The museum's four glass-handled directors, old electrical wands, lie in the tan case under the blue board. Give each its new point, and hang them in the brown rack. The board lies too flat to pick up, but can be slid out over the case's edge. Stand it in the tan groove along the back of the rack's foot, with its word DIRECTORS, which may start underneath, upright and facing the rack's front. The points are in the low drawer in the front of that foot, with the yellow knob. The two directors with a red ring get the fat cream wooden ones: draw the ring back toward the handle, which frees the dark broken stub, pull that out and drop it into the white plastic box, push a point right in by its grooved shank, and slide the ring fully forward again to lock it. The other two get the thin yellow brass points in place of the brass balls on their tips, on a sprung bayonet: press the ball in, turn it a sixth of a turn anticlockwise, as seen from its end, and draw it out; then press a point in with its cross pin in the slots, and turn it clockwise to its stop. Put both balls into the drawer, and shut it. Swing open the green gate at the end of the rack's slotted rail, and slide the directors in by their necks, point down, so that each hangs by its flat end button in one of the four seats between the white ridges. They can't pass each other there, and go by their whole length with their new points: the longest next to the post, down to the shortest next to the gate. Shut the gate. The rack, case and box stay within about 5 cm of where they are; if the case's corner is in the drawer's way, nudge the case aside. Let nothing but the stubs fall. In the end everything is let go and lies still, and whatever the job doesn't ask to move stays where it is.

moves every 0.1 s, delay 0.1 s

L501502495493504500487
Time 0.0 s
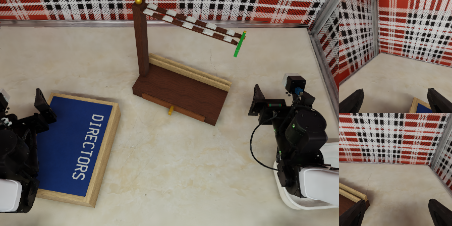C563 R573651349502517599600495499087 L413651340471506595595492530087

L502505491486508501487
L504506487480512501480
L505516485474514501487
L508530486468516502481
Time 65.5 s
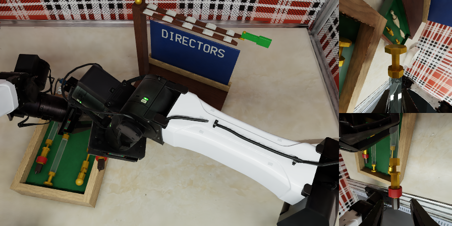C563 R471643300460592502591540496036 L466658326585552501549419532014

hold
R496505498
R491512496500499500500
R489517497
R489523499
R492524501
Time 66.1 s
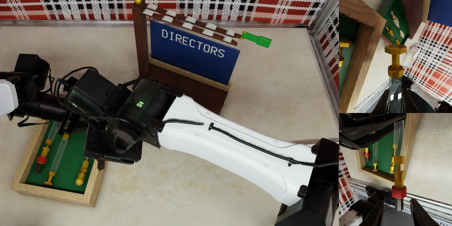C563 R468644298459591501591541497036 L466658327585552501549419532014

R494522501
R495515501
R497511500
R499509500
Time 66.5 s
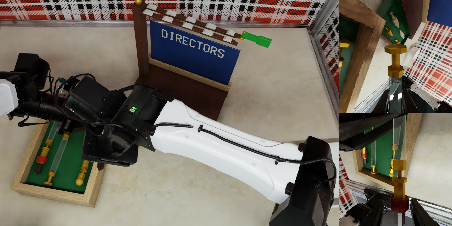C563 R467648299459591501591541497036 L466658327585552501549419532014

R500509500
R501509500
R502509500
R502508500500500499495
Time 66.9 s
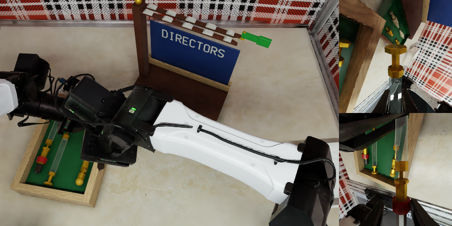C563 R467648299459591501591541497036 L466658327585552501549419532014

R501505500500500499495
R500502500500500500492
R499499501501500501492
R500499501501500501492
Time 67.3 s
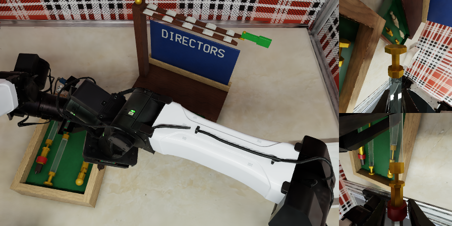C563 R467650299459591501591541497026 L466657327585552501549419532014

R500499500500500500492
R500498500500500500492
R500498500500500500495
R501498500500500500495
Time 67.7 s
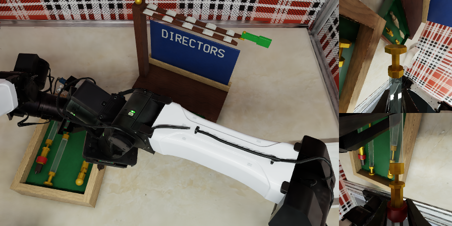C563 R467651299459591501591541497024 L466658327585552501549419532014

R500500507500500500506
R499502514
R498504520
R497506524
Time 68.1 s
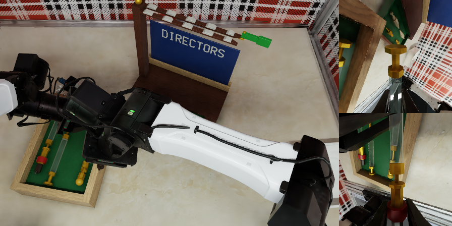C563 R466651299459591500591541498024 L465658327585552502549419533014

R498507525 L502501499
R499507523 L502501498
R500505516 L502501498
R501503511 L502501498
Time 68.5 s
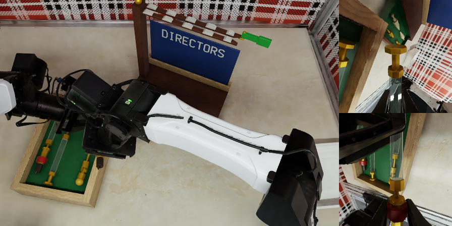C563 R465652304459591500591541498024 L465658327585552503549419533014

R501502509 L502501498
R501502509 L502501498
R501502509 L502501498
R501502509 L502500499
R500501505
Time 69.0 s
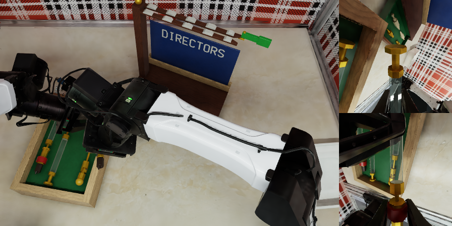C563 R466652304459591500591541498024 L465658327585552503549419533014

R501500501 L501501498
R500500500501501500514 L501501498
R500500500501501500513 L501501498
R501500500501501500508
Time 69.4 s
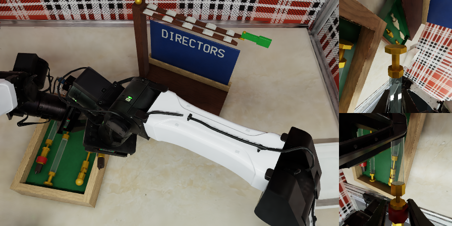C563 R465652305459591500591541498036 L467658327585552501549419532014

L496501501
R501500498 L495501502
R501500497 L496501501
R503498489 L497501501
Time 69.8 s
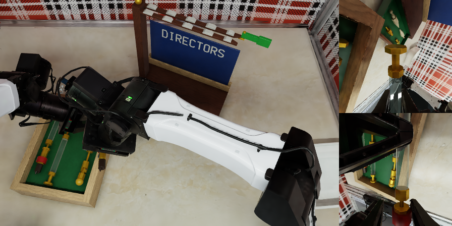C563 R465652305459591501591541498036 L467658326585552501549419532014

R503495480 L497500501
R503492483
R500481480501499503500
R502477479501499503500
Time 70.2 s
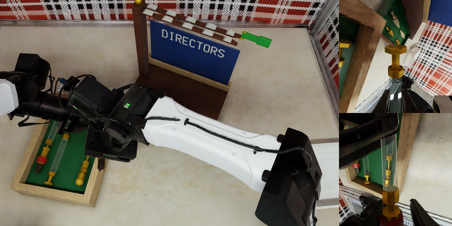C563 R466656302462592500592538496036 L466658327585553501549419532014

R503477480502499503500
R502480484502500503500
R502482486
R502484488
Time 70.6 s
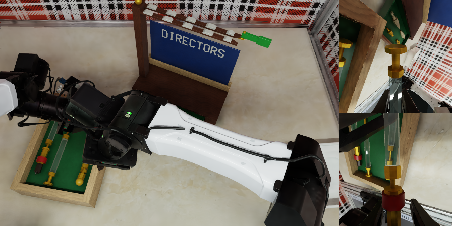C563 R467653298461592500592539497036 L466658327585553501549419532014

R502484488
R501482487501499503500
R501481486501499503500
R501481486502499503500
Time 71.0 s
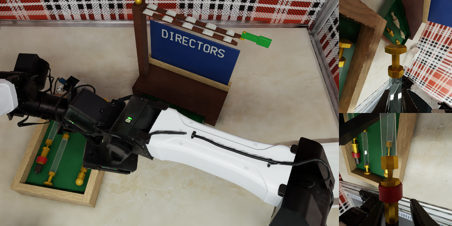C563 R467653296462592500592538496036 L466658327585553501549419532014

R502483489502499503500
R502484491501499503500
R501485494501499503500
R501486495501499503500
